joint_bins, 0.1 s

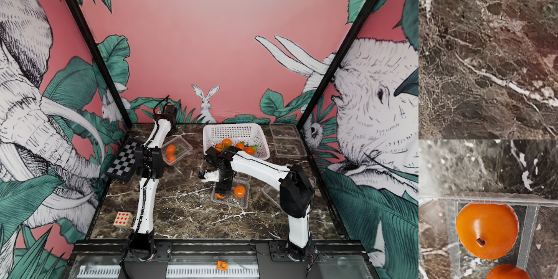R joints 49 114 94 -71 1 -30, 247 -19 100, 0 -1 -100, 98 -20 0, 80. L joints -4 148 141 -62 -24 -43, 578 315 82, 36 36 -86, 68 -73 -3, 79. Camera -122 61 882, 64 -1 -77, 0 -100 1

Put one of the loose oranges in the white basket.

128 130 126 133 128 135 192 128 128 128 128 128 128 216
